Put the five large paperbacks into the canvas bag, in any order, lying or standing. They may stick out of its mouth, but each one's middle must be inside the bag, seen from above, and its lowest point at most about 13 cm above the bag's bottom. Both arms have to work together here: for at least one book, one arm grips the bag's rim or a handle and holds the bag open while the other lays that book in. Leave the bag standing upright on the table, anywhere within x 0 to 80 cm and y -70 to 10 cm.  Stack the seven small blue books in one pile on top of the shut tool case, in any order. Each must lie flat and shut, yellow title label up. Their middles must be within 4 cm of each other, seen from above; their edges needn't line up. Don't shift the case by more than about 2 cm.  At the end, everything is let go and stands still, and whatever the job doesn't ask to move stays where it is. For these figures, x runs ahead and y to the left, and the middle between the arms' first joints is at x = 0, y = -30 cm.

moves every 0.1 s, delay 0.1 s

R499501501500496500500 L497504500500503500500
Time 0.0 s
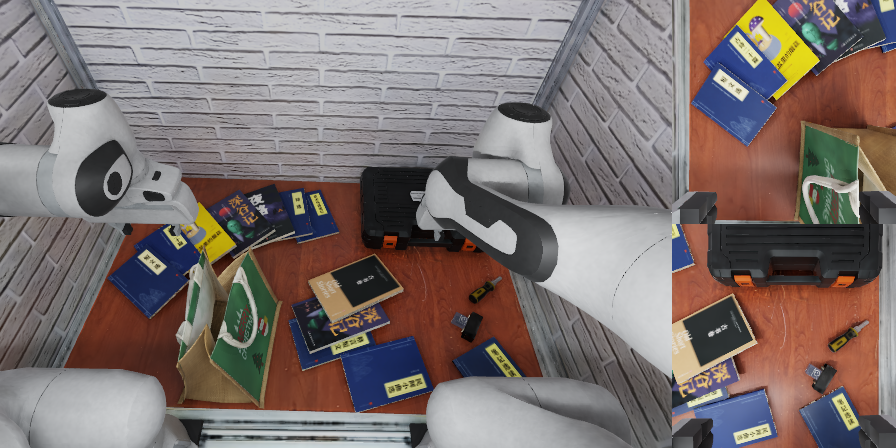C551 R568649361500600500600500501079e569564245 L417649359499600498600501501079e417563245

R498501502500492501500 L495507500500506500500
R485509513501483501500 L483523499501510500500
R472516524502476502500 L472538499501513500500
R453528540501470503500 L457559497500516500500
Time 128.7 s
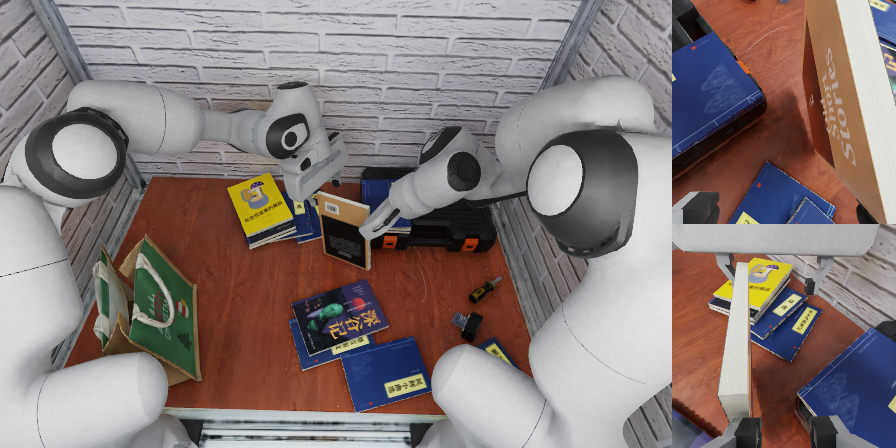C551 R531673396460583538562494578026e580568315 L500681418526594480439500421076e411592344

R474525504496494505500 L517487478497496497500
R474525503496494505500 L517488477497496497500
R474525502496494505500 L518488477498497497500
R474524500496495505500 L520489476498498497500
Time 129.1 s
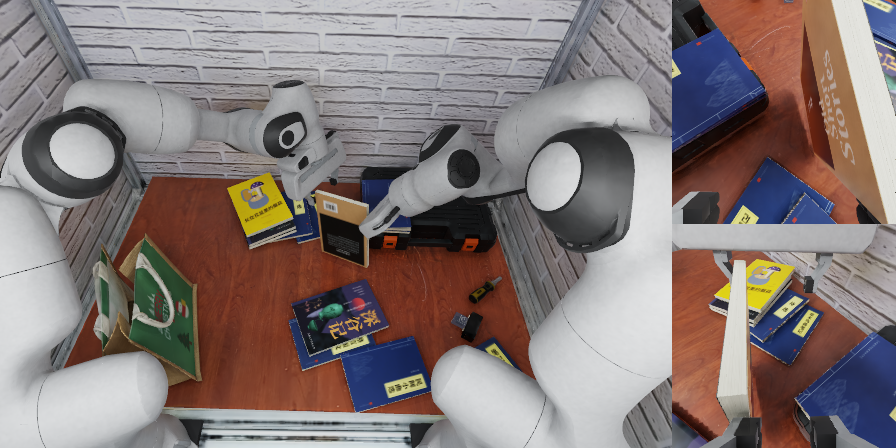C551 R530673398459583537561495579026e581569317 L499681419527594481441500419076e411592344

R475524499496496505500 L521489476498498497500
R475524498496496505500 L522489475498498497500
R476524498496496505500 L522489475498498497500
R476524498496496504500 L522489475498498497500
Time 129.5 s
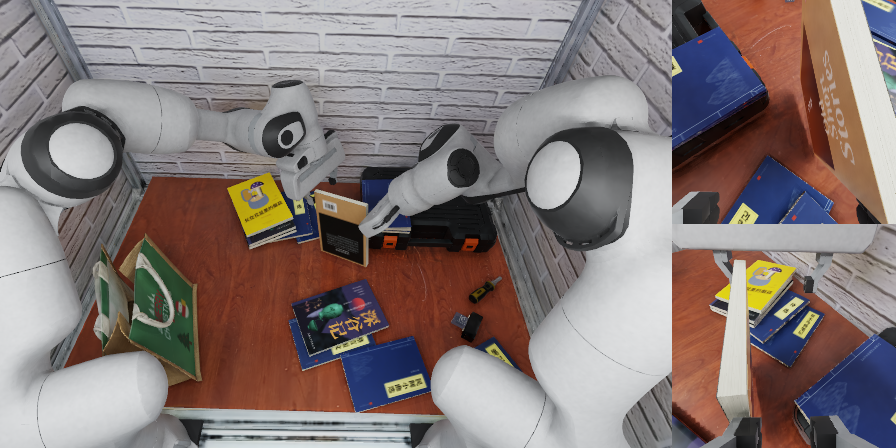C551 R530673399458583537560495580026e581569318 L498681419527594481441500419076e410592344

R476524498496496504500 L522489475498498497500
R476523497496496505500 L522489475498499497500
R475523497496497505500 L522489475498499497500
R475523497496497505500 L522488475498499497500
R475526498496496505500 L522490476498498497500
R475528499496496505500 L522492477498498497500
R474531501496495505500 L521495478498497497500
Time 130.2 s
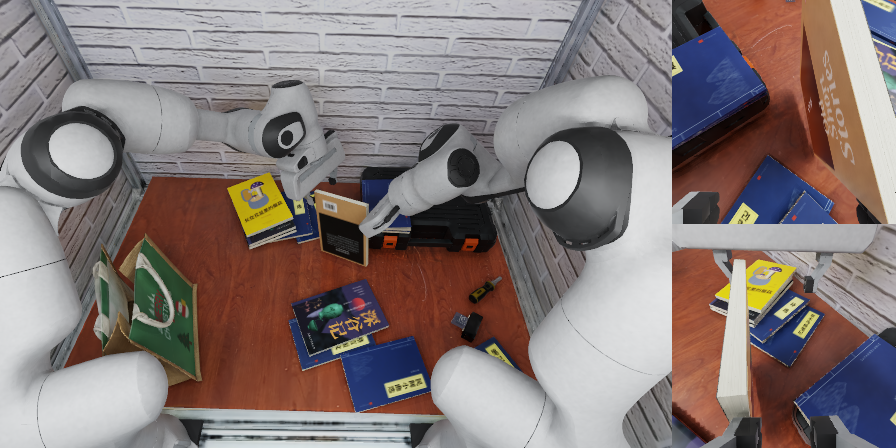C551 R530673399458583537560495580026e582570318 L498681419527594481442500419076e410592344

R473534502496494505500 L521497480498496497500
R473537503496494504500 L521500481498496497500
R473539503496494504500 L522501482498496497500
R473538502496494504500 L523501482498496497500
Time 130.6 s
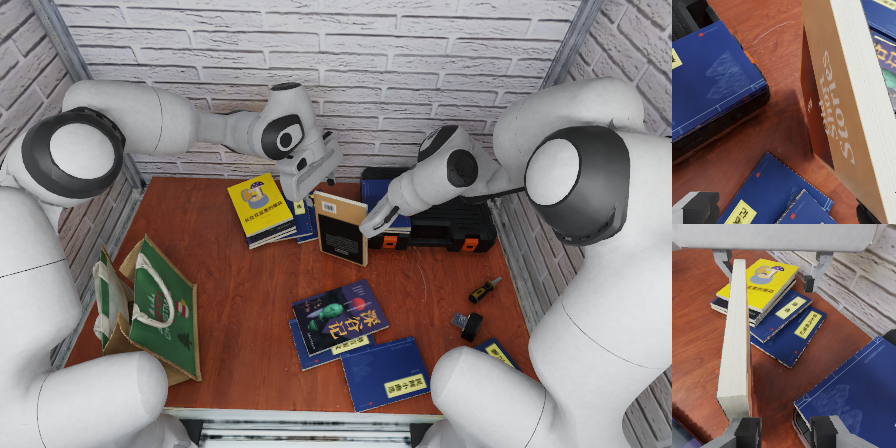C551 R530675400457583536558495581026e583571320 L497683419527595482443500418076e410592344

R473537502496495504500 L525500482498497496500
R472532495497495504500 L525498476498497496500
R500500500500500500500 L500500500500500500500
R500500500500500500500 L500500500
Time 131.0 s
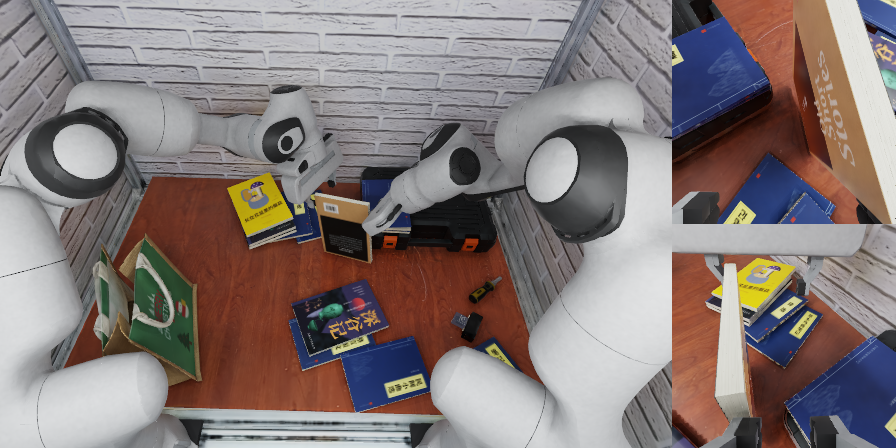C551 R531675402457583536557494582026e583572321 L498684419528594482445500416076e411592344

L502499504
R501506495 L505499502
R499512490496500501500 L507498500
R497516488495500501500 L507499497e501502502
